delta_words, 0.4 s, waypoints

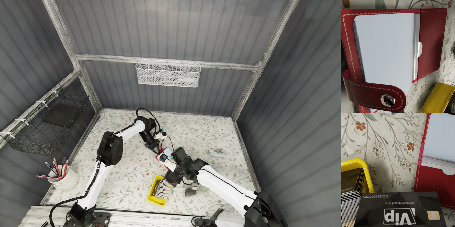R 31 747 294, -36 89 28, 54 -4 84, 85. L -55 798 437, 54 71 -46, 49 -71 -51, 0. Camera 843, 2 71 70, 100 -3 0

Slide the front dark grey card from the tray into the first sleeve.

R right 15 down 8 away 63 tipaway 13 cw 6 tipleft 19 close 2 L right 1 down 2 tipaway 1 cw 1
